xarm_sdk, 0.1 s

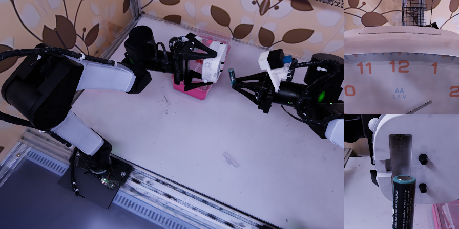R 290 -9 247, 2 98 -19, 100 -3 -3, 13. L 288 74 271, 14 -99 6, 1 6 100, 92. Camera -111 2 701, 47 21 -86, 40 -91 -1
right.set_servo_cartesian([290.1, -9.2, 246.7, -170.7, -78.7, 79.4])
right.set_gripper_position(119)
left.set_servo_cartesian([287.5, 74.3, 270.7, 86.4, 1.1, 7.9])
left.set_gripper_position(841)

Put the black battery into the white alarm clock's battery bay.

right.set_servo_cartesian([288.8, -9.4, 249.6, -173.1, -78.9, 81.9])
right.set_gripper_position(0)
left.set_servo_cartesian([288.3, 74.2, 271.8, 86.4, 1.0, 8.0])
left.set_gripper_position(468)
